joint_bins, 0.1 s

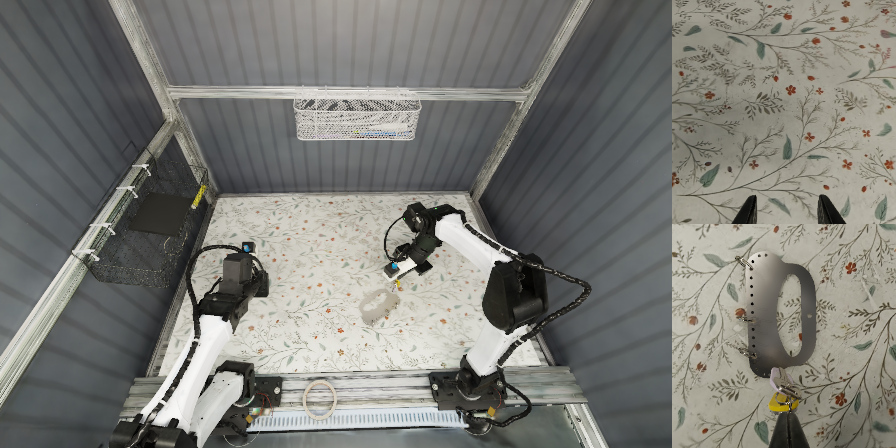R joints 18 104 85 -76 -22 -107, 278 -145 127, -19 34 -92, 83 56 3, 0. L joints -7 51 36 -31 -5 -4, 276 285 145, 70 0 -72, -1 -100 -1, 36. Camera -119 67 876, 63 -2 -78, -3 -100 1

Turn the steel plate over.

128 128 128 128 128 128 0 128 128 128 128 128 128 99
